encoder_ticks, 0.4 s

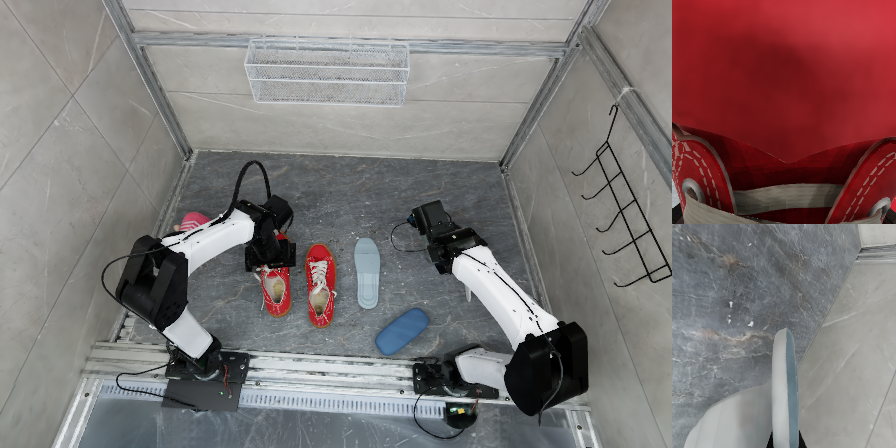R joints 23 71 54 -49 39 -33, 291 -297 180, 54 -46 -70, 50 -50 71, 3. L joints -28 92 63 -59 3 -36, 247 164 79, 0 -7 -100, 15 -99 7, 85. Camera -174 -27 938, 56 3 -83, 6 -100 0
2305,2854,2667,1495,2493,1674,3,1734,3098,2760,1381,2086,1634,85

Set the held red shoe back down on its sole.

2338,2905,2595,1564,2555,1517,0,1728,3159,2720,1438,2053,1634,45
